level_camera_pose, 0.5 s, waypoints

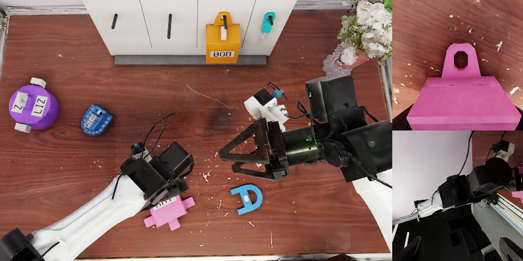R 69 546 85, -94 30 -15, 32 94 -13, 90. L -87 827 47, 1 100 -1, 91 -1 41, 95. Camera 859, 1 97 24, 100 -1 0
R517637271406530485532594487090 L478707262501600499591499541095

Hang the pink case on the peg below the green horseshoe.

R517637271406529484531594487090 L478709262500600498591500541096
